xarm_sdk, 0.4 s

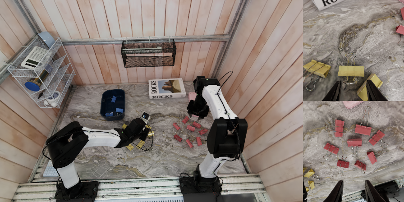R 300 -315 167, -1 1 -100, -49 -87 -1, 34. L 307 -38 53, 62 -41 -66, -56 -83 -1, 38. Camera -142 -72 857, 64 -1 -77, -4 -100 -2
right.set_servo_cartesian([300.4, -314.9, 166.7, -179.5, 0.8, -29.6])
right.set_gripper_position(324)
left.set_servo_cartesian([306.9, -38.4, 53.3, -178.8, -48.5, -35.1])
left.set_gripper_position(365)

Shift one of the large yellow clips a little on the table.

right.set_servo_cartesian([300.3, -314.8, 166.5, -179.5, 0.8, -29.5])
right.set_gripper_position(314)
left.set_servo_cartesian([317.3, -44.5, 48.1, -178.9, -48.9, -34.7])
left.set_gripper_position(352)
